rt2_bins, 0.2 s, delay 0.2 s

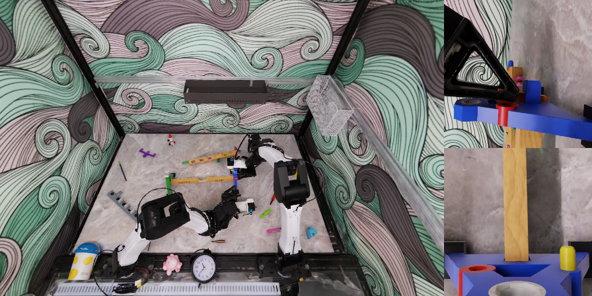R 397 -150 70, -2 48 -88, 100 6 0, 31. L 308 -119 75, 92 -33 -21, -25 -7 -97, 30. Camera -134 -53 896, 65 -1 -76, 0 -100 1

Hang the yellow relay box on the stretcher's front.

0 133 110 138 121 128 124 154 128 128 128 128 128 128 171
